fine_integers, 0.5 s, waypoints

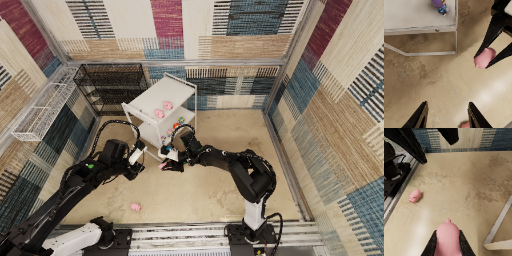R 271 71 136, -13 89 -44, 99 10 -9, 24. L 250 172 197, 48 -30 -82, -61 -79 -7, 48. Camera -117 -60 898, 63 -1 -78, -3 -100 -1
27134,7133,13560,-14787,-15389,-8115,2417,24951,17197,19703,27133,-9636,8836,4831

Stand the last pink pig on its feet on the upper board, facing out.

31313,4105,19516,-16017,-14562,-9363,1687,21683,17237,15397,27542,-13719,6340,4662
